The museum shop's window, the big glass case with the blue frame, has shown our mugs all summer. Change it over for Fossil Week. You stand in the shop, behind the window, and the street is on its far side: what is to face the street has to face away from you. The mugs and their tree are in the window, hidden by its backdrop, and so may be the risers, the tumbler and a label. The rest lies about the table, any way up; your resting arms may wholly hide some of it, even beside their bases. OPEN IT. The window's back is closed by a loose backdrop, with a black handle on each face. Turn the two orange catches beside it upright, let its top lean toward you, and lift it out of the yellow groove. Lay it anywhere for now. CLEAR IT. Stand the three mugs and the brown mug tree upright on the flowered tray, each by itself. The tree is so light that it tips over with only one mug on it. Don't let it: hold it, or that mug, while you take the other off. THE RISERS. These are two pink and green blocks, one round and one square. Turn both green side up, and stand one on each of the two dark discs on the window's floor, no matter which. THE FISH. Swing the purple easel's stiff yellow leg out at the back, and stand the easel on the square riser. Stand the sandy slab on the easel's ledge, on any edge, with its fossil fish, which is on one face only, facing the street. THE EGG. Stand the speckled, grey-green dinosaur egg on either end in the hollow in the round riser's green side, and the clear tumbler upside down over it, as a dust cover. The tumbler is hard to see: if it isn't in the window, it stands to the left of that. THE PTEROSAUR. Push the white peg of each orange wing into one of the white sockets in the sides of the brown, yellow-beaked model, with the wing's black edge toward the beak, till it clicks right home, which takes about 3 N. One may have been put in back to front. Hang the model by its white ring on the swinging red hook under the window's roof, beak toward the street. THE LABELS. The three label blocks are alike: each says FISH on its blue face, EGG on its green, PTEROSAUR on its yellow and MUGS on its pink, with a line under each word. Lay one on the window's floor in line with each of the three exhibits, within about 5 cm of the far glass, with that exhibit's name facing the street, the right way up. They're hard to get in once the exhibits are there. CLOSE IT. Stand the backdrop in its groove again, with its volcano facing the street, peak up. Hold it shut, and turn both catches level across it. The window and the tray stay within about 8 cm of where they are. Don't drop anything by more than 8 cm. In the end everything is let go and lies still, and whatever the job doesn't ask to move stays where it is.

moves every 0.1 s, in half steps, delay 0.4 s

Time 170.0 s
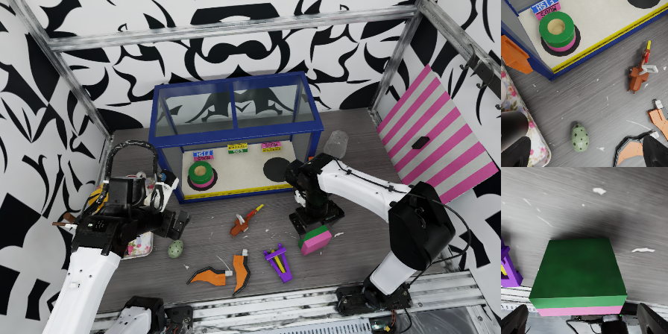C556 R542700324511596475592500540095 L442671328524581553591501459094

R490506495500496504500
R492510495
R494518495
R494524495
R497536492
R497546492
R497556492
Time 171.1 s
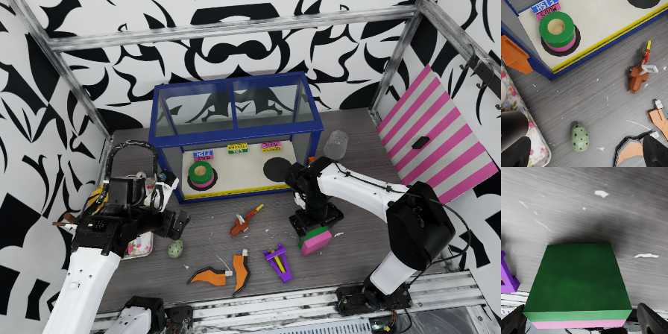C556 R542705324511596475591500540095 L442671328524581553591501459094

R492536495
R494526495
R495520494
R497516492
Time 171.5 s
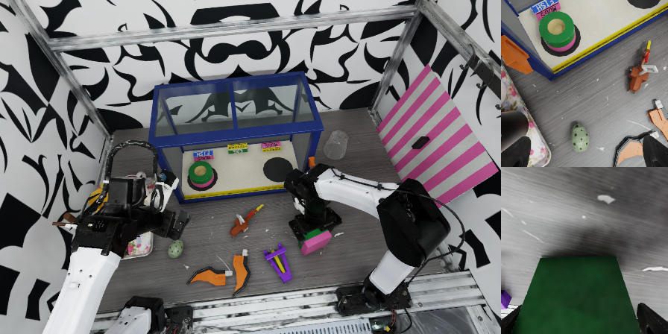C556 R542711323511596475591500540095 L442671328524581553591501459094

R497514490
R499514488
R499514488
R499512490
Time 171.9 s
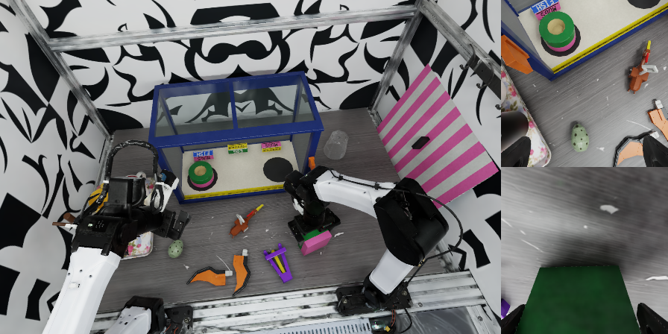C556 R542713324510597476591501540095 L442671328524581553591501459094

R497508494
R496502498
hold
hold
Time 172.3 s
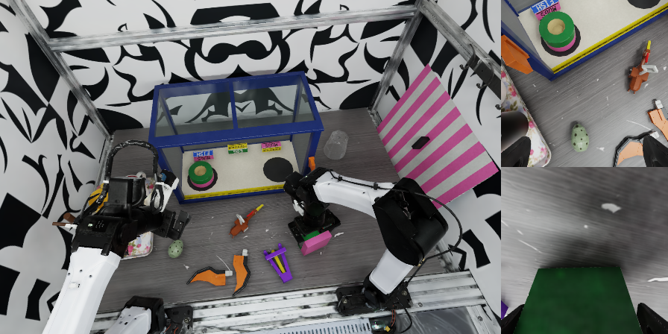C556 R542714323511596475591500541095 L442671328524581553591501459094

hold
hold
R500500498500500500460
R502500498500500500460
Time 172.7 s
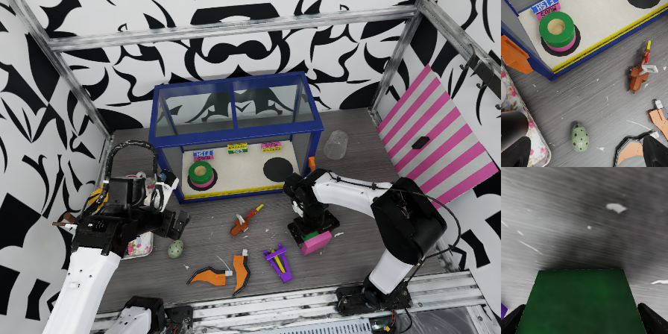C556 R542714323510596475591501541095 L442671328524581553591501459094

R502500500500500500460
R502500500500500500460
R502500500500500500460
R506474495496500498490
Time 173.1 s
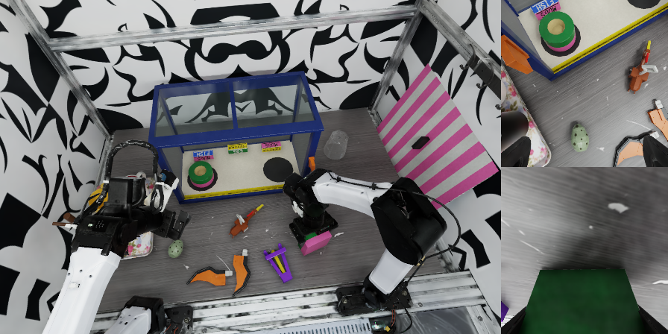C556 R542714323510596475591501541084 L442671328524581553591501459094

R513448491494502495490
R504412498502498498490
R493380509512496505490
R459364537544484520490
R435366553572474530490
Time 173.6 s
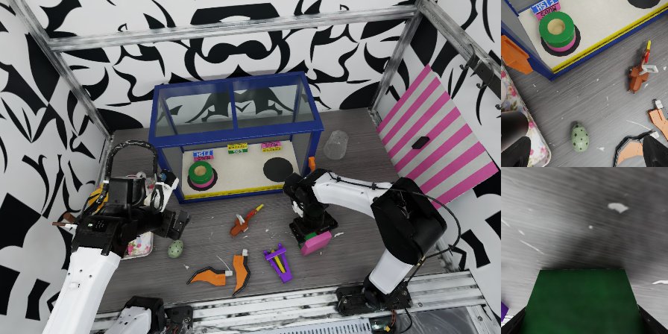C556 R542714322511596474591501541084 L442671328524581553591501459094

R408368560593470540490
R389368575604474551490
R380366590613488564490
R381366596614500572490
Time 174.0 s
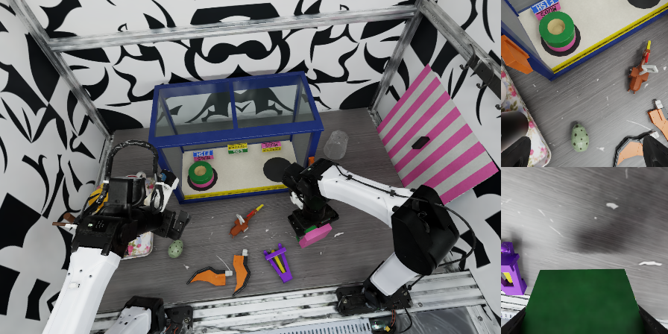C556 R536697325504599490588502548084 L442671328524581553591501459094

R400382606608518576490
R412384617605532581490
R434390631597544583490
R454386637593550584490
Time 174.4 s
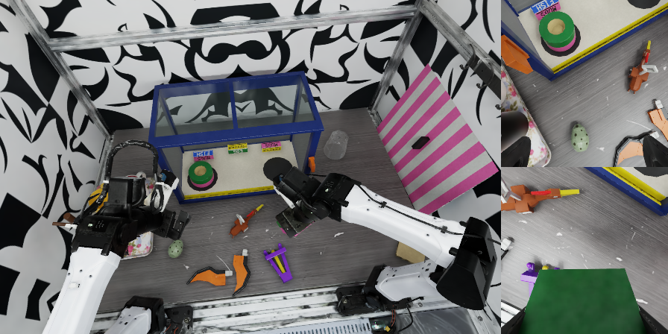C556 R522683330478592533579497562084 L442671328524581553591501459094

R464392655586552578490
R469406668578552571490
R478442687567550556490
R486466689560546545490
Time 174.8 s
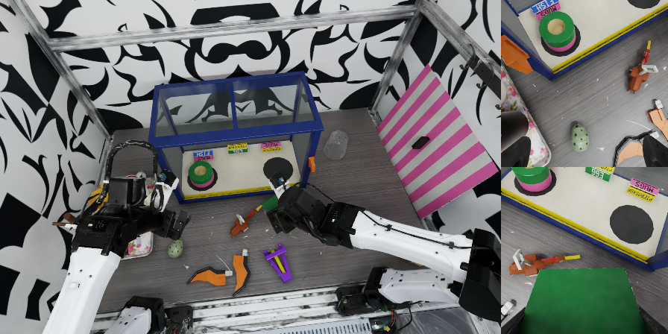C556 R514684341464565566585494552084 L442671328524581553591501459094

R498486681553540535490
R501488671552534531490
R505476651550528530490
R513478632546526528490
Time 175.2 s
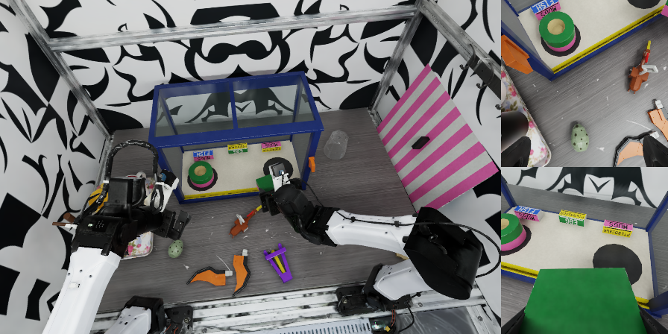C556 R511693364473546584594496533084 L442671328524581553591501459094

R513466600540520524490
R513466577534516519490
R512462551527512512490
R509458537521510510490
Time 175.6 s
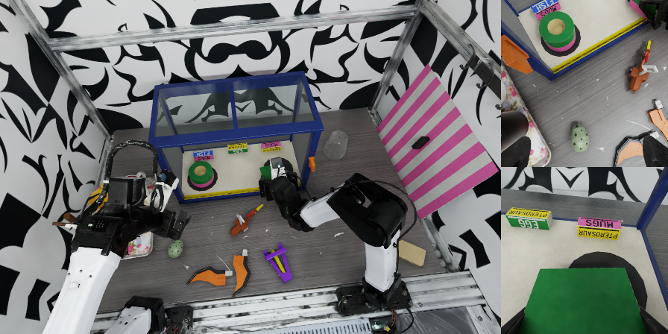C556 R515710384484540590598495520084 L442671328524581553591501459094

R508458529517510510490
R508458527517510510490
R508458527517510510490
R508458527517510510490
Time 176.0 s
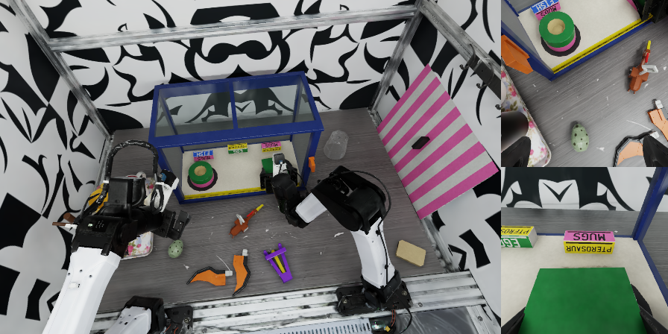C556 R515711390485532594599498516084 L442671328524581553591501459094

R506458525515508509490
R502458518515506509490
R497462512513502509490
R494472505509500507490
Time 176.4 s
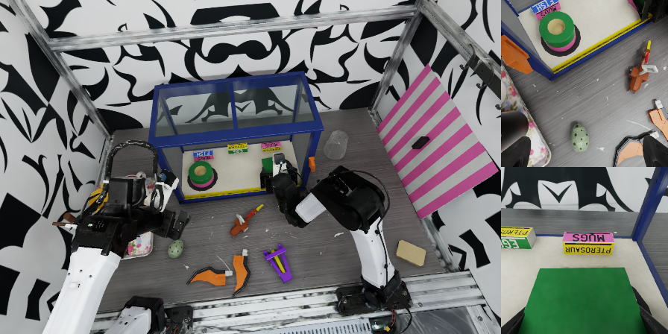C556 R516711391487531594599497515084 L442671328524581553591501459094

R494482503506500505490
R494490501
R496494500
hold
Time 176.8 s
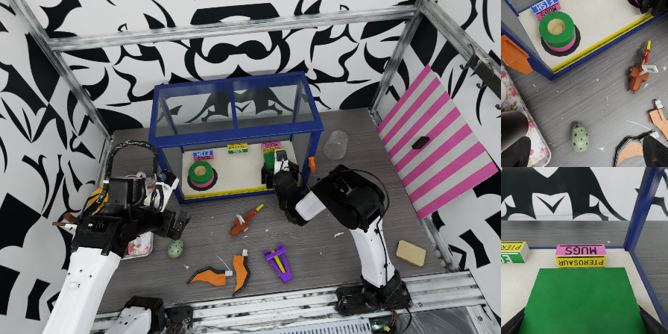C556 R517707393489526596599499512084 L442671328524581553591501459094

hold
hold
R498506498
R500514498496498500490
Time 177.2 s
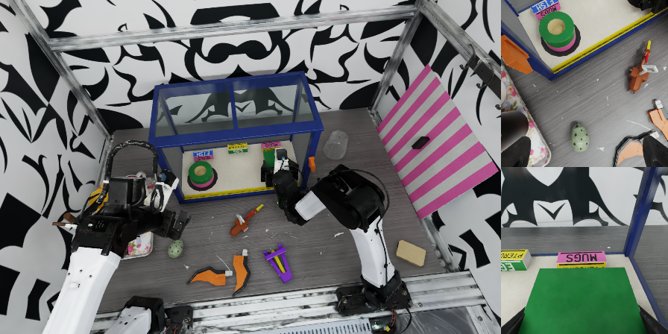C556 R517706394489524596599500511084 L442671328524581553591501459094

R500524498
R500534498494498497490
R498538496492498497490
R498538496492498497490
R496528496494498499490
R496522498
R498520498
R498518498
R496518498
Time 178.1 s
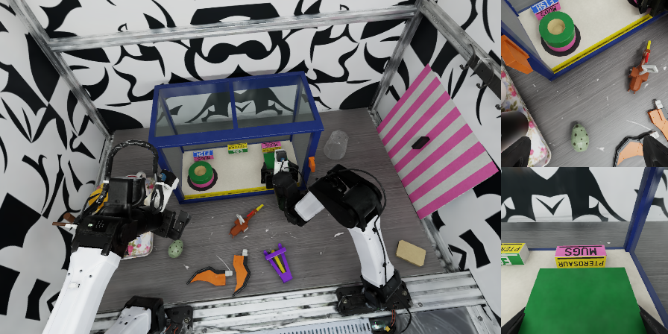C556 R517709394489526596599499511084 L442671328524581553591501459094

R496518498
R498516498
R498510500
R498504500
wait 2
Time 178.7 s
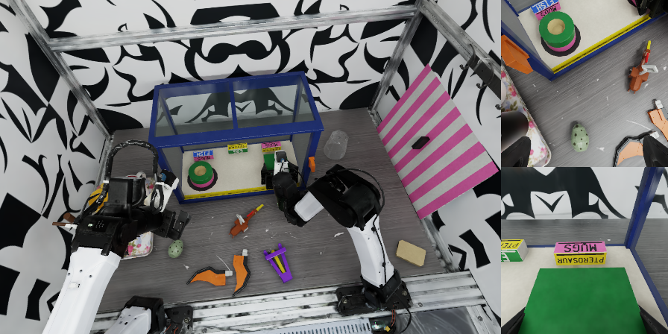C556 R517710393489527596599499511084 L442671328524581553591501459094

hold
hold
R500502500500500500514
R500502500500500500512
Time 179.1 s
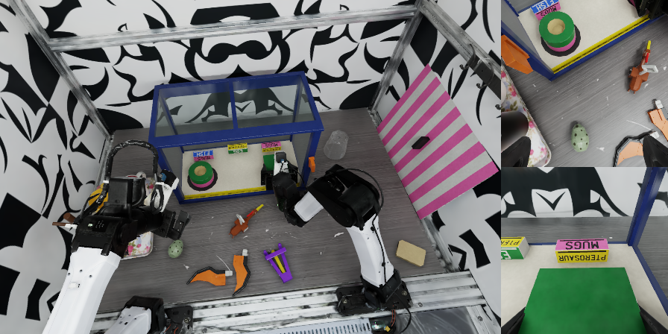C556 R516711393488528595599500512084 L442671328524581553591501459094

R500502500500500500511
R502508496
R505514494496500496500
R505514494496500496500
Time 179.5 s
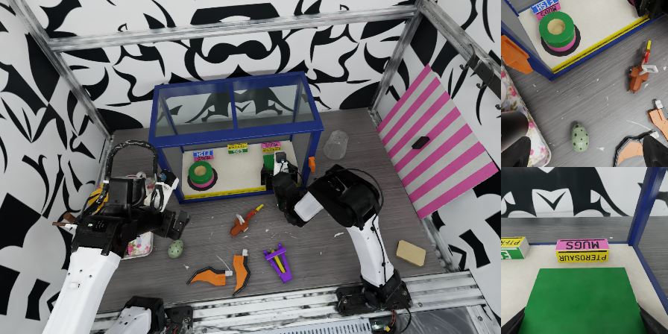C556 R516710394488527596599501512094 L442671328524581553591501459094

R509506469
R511500441
R517490415
R510462407
R494426427509504507500
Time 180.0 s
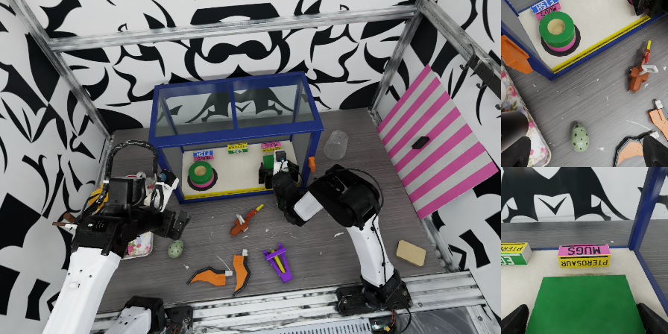C556 R516710394488526596599501512095 L442671328524581553591501459094

R478410450515504511500
R447396485515504511500
R429398508511502507500
R403432530500500504500
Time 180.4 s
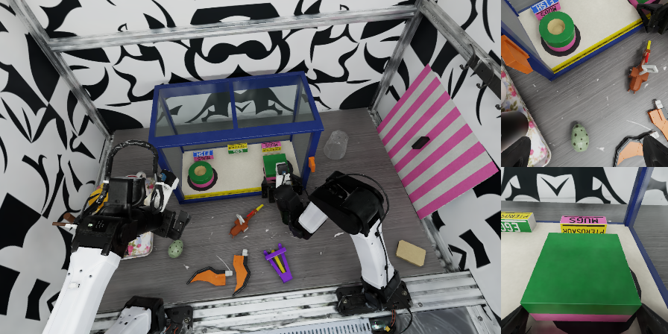C556 R517711379487531594599497515095 L442671328524581553591501459094

R390464539490496503500
R377484531486490505500
R368504523482486502500
R392528515480488496500
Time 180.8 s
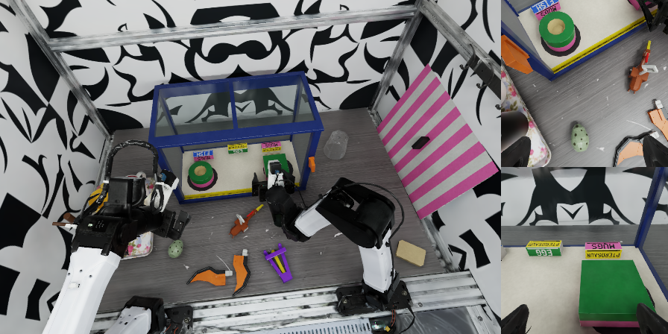C556 R504695380483521596599504516095 L442671328524581553591501459094

R420536517481494490500
R481578536480508478500
R521614556477520466500
R531618579481520468500
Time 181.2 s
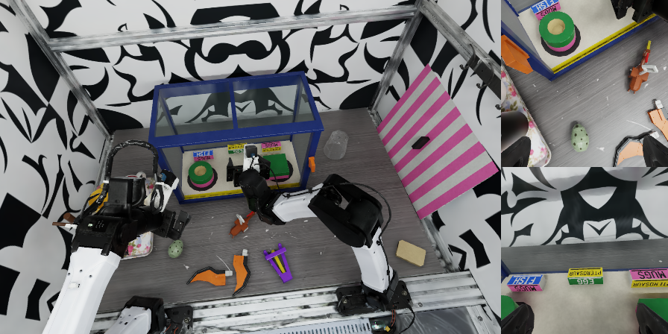C556 R483689386476522595597512521095 L442671328524581553591501459094

R536598599486518475500
R524554590493512487500
R510522571499506494500
R495506536
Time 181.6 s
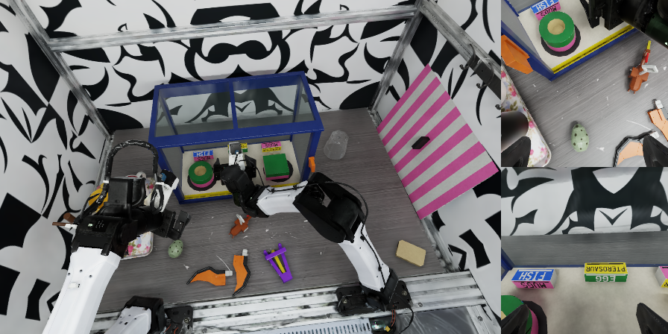C556 R478701393482532593598505518095 L442671328524581553591501459094

R491504513499496494500
R492510497497496494500
R496512498497496492500
R496510498497496494500
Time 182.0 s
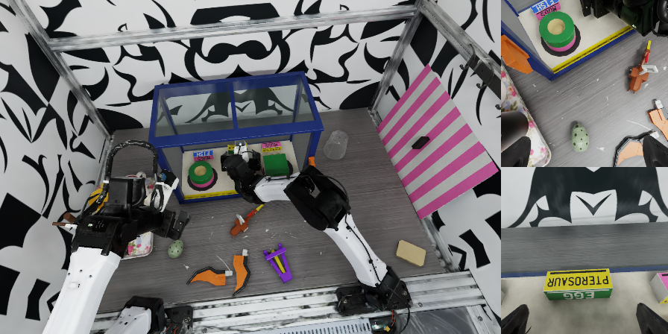C556 R483707408490533594600503509095 L442671328524581553591501459094

R496510498497496494500
R496508498497498494500
R498506498
hold
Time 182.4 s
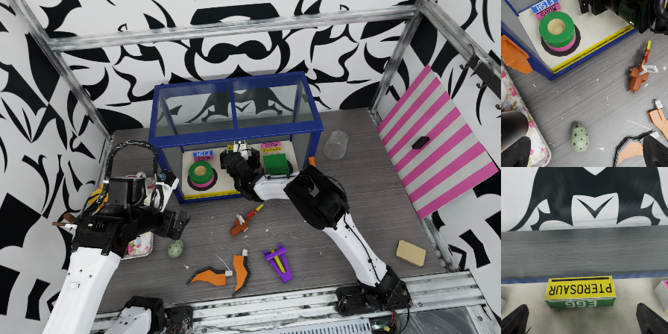C556 R482707408489534593599502511095 L442671328524581553591501459094

hold
hold
hold
hold
